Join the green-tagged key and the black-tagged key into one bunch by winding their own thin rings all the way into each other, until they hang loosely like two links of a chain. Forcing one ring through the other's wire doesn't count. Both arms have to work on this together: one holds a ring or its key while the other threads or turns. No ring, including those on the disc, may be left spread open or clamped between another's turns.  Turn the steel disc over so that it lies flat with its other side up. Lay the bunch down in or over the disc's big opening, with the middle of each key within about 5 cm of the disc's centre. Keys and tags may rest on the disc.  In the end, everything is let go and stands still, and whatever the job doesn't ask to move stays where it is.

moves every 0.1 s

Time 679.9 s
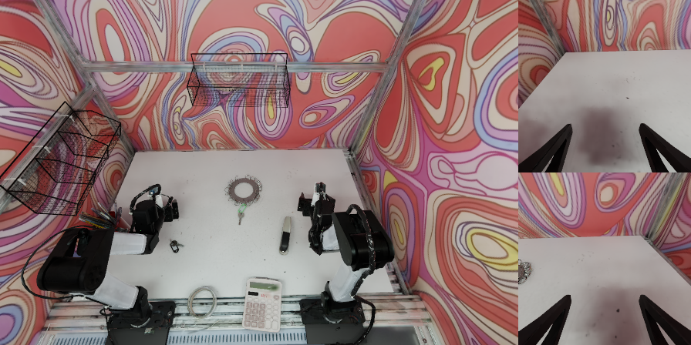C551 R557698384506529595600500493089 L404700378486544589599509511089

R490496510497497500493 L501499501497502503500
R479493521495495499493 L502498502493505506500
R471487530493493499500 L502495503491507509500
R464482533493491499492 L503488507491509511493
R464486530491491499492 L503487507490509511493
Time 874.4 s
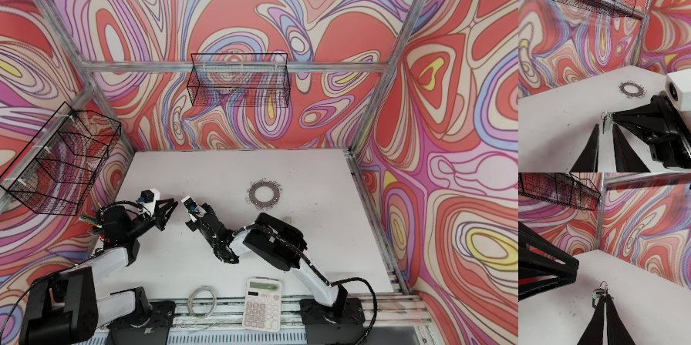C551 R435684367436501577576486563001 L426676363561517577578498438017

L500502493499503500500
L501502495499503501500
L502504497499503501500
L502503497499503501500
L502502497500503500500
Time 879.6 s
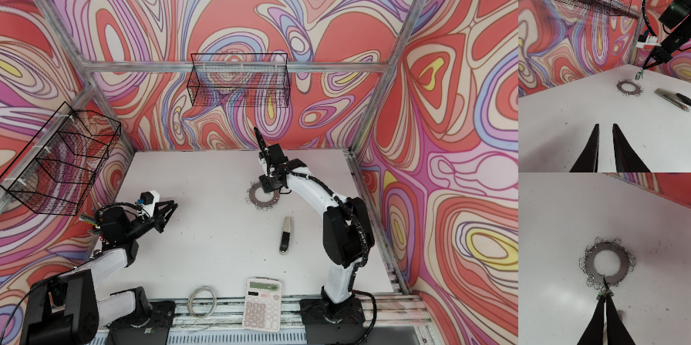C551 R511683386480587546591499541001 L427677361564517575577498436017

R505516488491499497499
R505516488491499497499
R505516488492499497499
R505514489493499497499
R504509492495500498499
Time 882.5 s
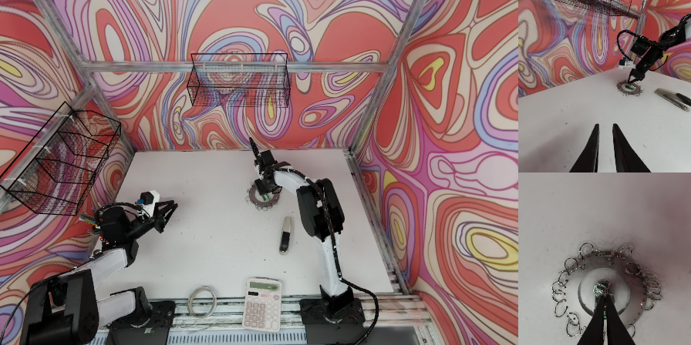C551 R507710399483592536591500542001 L427677361564517575577498436017

R493500514503500501499
R493501514503500501499
R494501511
R494502511
R494501512
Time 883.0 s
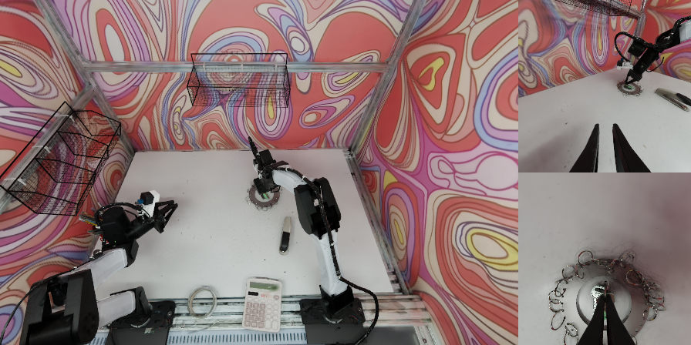C551 R506712402483592536591500542001 L427677361564517575577498436017

R494502513
R494501511
R495500509
R496497508
R496497507
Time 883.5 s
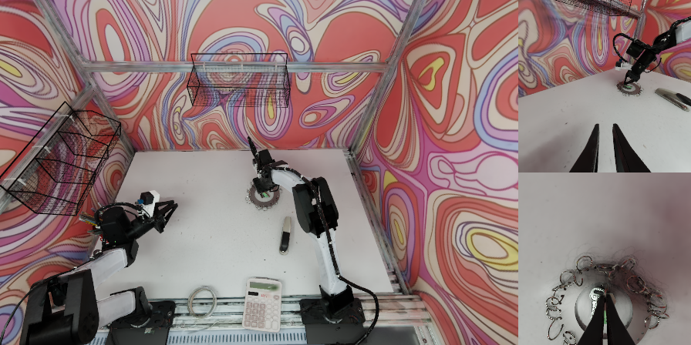C551 R505713403483592537591500542001 L427677361564517575577498436017

R496497507
R497498506
R497498505
R498498504
R499499502
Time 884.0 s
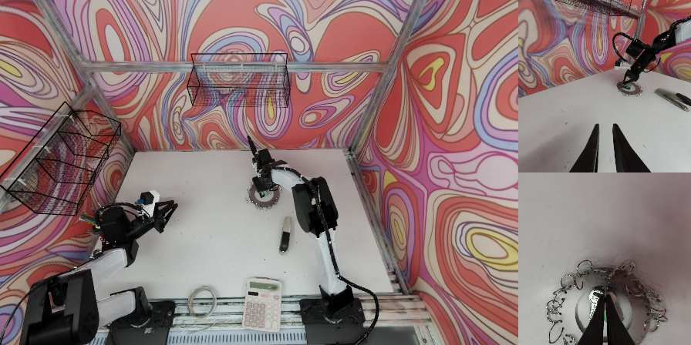C551 R504712405482591538591500542001 L427677361564517575577498436017

hold
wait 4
R501502499
R501504498
R501504498500500500519
R501505497499500500519
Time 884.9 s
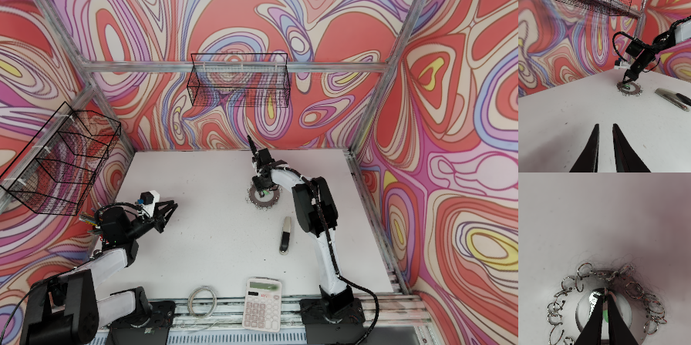C551 R504712405482590540591500542012 L427677361564517575577498436017

R502505496499500499514
R502506495
R503506495
R503506495
R503505495
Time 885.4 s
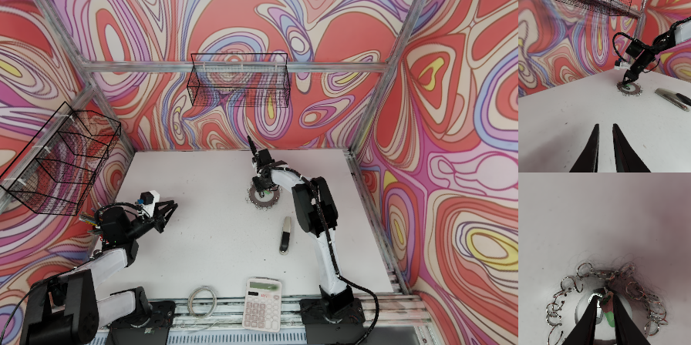C551 R504713405482590539591500542019 L427677361564517575577498436017

R502503497
R502490496
R503479494
R505466489
R506453486
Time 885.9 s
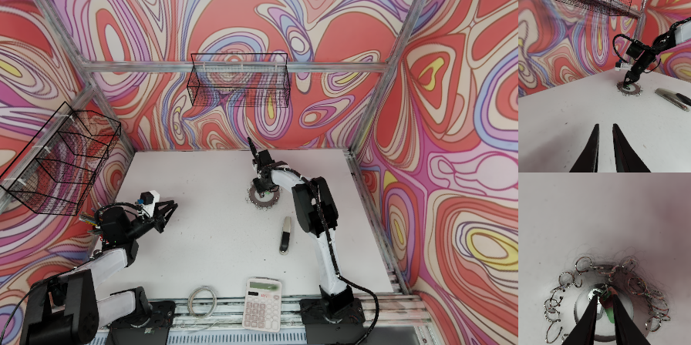C551 R505713403483592537591500542019 L427677361564517575577498436017

R507437483502500501515
R509428481502500501515
R511426478502500501519
R511427476501500501511
R508444482501500501506
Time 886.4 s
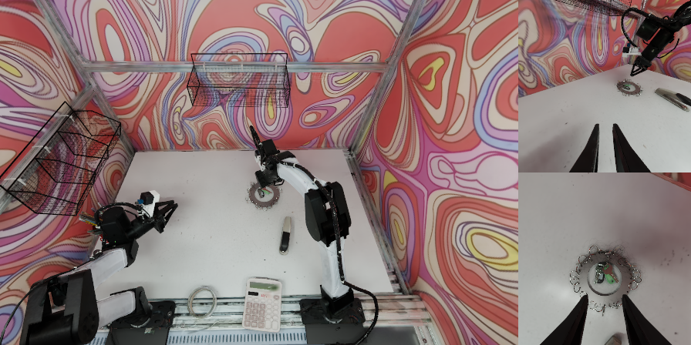C551 R508692397482591538591500542044 L427677361564517575577498436017

R505461488
R504477493
R503484495
R501483497
R500483498
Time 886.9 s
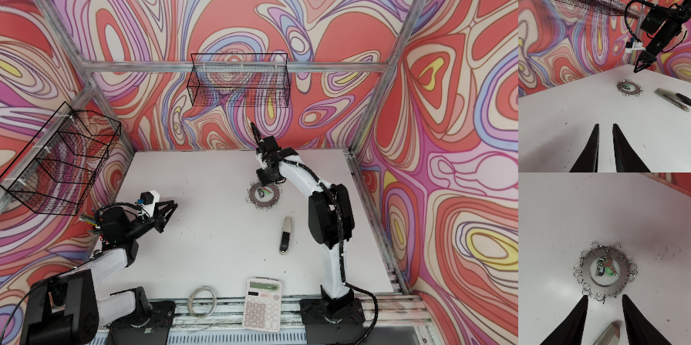C551 R509689395483592536591500542044 L427677361564517575577498436017

R500483499
R500484501503500501500
R500487501
R500493501
hold
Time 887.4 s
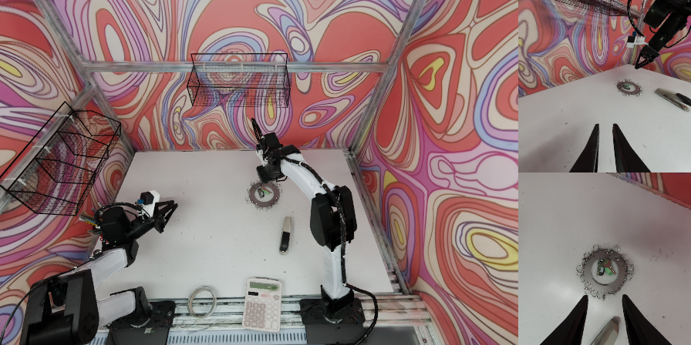C551 R509684395482590539591500542044 L427677361564517575577498436017

R500503500
R500503500
R500503500
R500503500
R500503500
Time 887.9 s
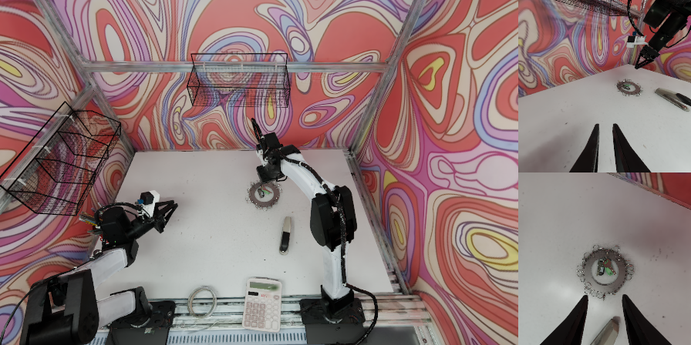C551 R509684395482590539591500542044 L427677361564517575577498436017

R500503500
R500503500
R500503500
R500503500
R500503500
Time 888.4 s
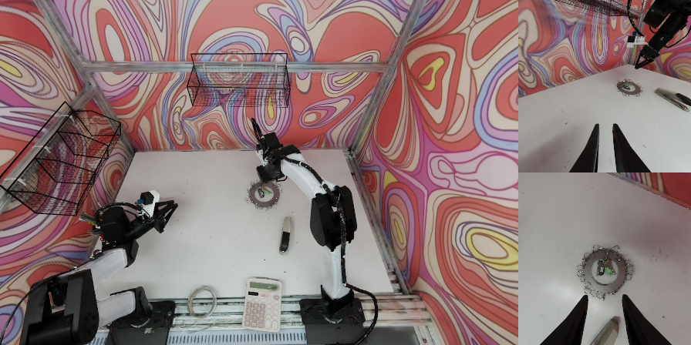C551 R509684395482590539591500542044 L427677361564517575577498436017

R500503500
R500503500
R500503500
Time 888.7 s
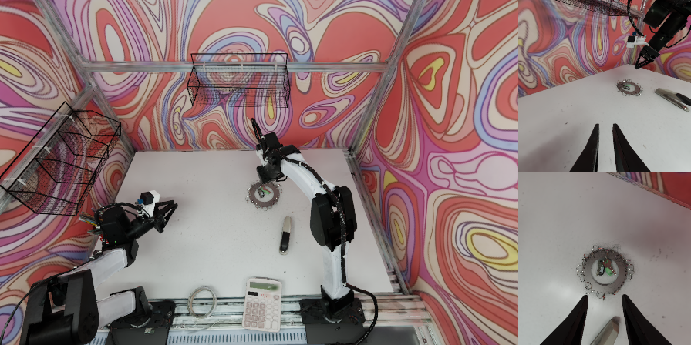C551 R509684395482590539591500542044 L427677361564517575577498436017

R500503500
R500503500
R500503500
R500503500
R500503500
R500503500
R500502500
done
